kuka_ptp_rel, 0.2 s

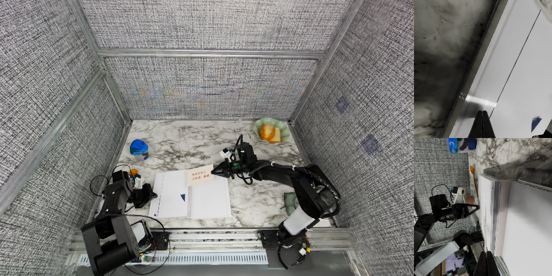R joints 30 95 47 7 -55 56, 266 1 124, -1 92 -39, 0 -39 -92, 1. L joints 26 66 28 -48 34 -6, 185 288 42, 31 -48 -82, 40 -72 57, 0. Camera -141 52 868, 64 -2 -77, -2 -100 2

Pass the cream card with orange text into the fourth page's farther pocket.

R: PTP_REL {A1 0.04, A2 -0.13, A3 0.02, A4 -0.11, A5 0.03, A6 0.05}
R: GRIP(0.0)
L: PTP_REL {A1 0.28, A2 0.04, A3 -0.06, A4 0.09, A5 0.13, A6 -0.07}
